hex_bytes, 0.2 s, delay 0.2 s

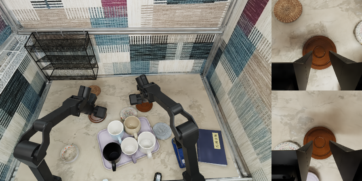R 38 813 584, -8 88 46, 98 -1 18, 37. L -255 816 511, 15 89 44, 95 0 -32, 36. Camera 883, -1 78 63, 100 2 0

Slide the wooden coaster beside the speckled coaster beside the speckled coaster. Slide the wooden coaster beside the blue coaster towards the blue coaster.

7BA8138E38008008009397BC7FB8EF8138097FB961
